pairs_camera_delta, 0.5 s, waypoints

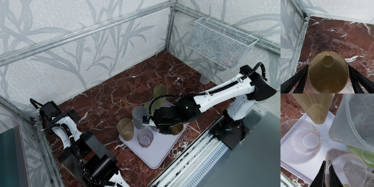R 83 174 706, -43 43 79, 4 -87 50, 10. L -401 157 724, -42 19 89, 67 -59 45, 94. Camera 759, 0 -60 -80

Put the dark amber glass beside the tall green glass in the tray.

R: position x=+2 y=+4 z=+5 rotation rx=+1.2 ry=+0.1 rz=-0.2 grip=-4 | L: position x=-8 y=-6 z=+5 rotation rx=+0.2 ry=-0.5 rz=+0.0 grip=-5
